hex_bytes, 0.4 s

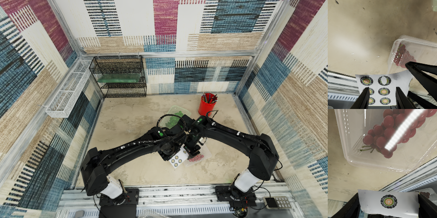R 99 752 300, -28 94 -19, 60 1 -80, 75. L 33 724 283, 25 96 12, 77 -27 58, 36. Camera 879, -1 78 63, 100 2 0

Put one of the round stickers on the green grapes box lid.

80080080080080080046D8048048888008008009A1
